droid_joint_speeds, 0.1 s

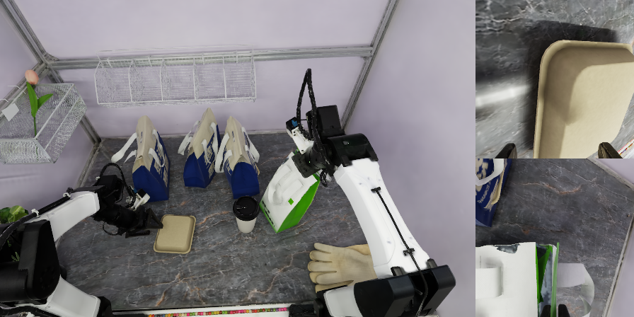R joints 9 81 91 -65 7 -22, 350 -274 281, 58 -3 -81, 37 -88 30, 4. L joints 1 93 54 -50 34 -1, 266 213 60, 1 -56 -83, 3 -83 56, 61. Camera -88 -67 824, 64 -1 -77, -4 -100 -2

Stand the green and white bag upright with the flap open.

[-0.06, 0.21, 0.54, -0.33, -0.03, -0.04, 1.00, 0.00, 0.00, 0.00, 0.00, 0.00, 0.00, 0.35]
